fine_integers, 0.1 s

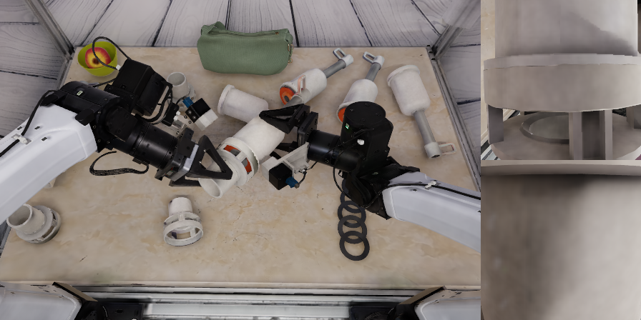R 336 -41 187, 45 87 -21, 31 8 95, 70. L 223 51 219, -22 -83 -52, -15 -50 86, 51. Camera 5 1 695, 47 2 -88, 1 -100 -1
33601,-4081,18710,8191,21906,18700,7003,22333,5110,21897,20989,-2871,-1453,5149

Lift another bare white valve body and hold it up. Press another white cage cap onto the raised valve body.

31259,-2363,19367,6791,22615,19573,5416,26059,5012,21654,20941,-3435,-321,3406
